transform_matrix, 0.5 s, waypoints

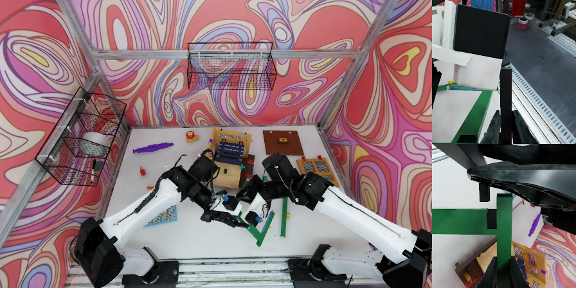R 189 -24 242, 15 72 -68, 38 59 71, 14. L 101 10 248, -46 -74 -49, -86 52 2, 12. Camera -119 63 905, 63 -1 -77, -2 -100 -1
right matrix: -0.914 0.375 0.153 0.189 0.363 0.592 0.720 -0.024 0.180 0.713 -0.677 0.242; gripper: 0.014
left matrix: -0.241 -0.857 -0.456 0.101 -0.428 0.515 -0.742 0.010 0.871 0.016 -0.491 0.248; gripper: 0.012

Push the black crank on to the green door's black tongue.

right matrix: -0.926 0.363 0.107 0.178 0.331 0.639 0.694 -0.028 0.184 0.678 -0.712 0.229; gripper: 0.000
left matrix: -0.253 -0.852 -0.458 0.100 -0.418 0.523 -0.742 0.015 0.872 0.004 -0.489 0.255; gripper: 0.000
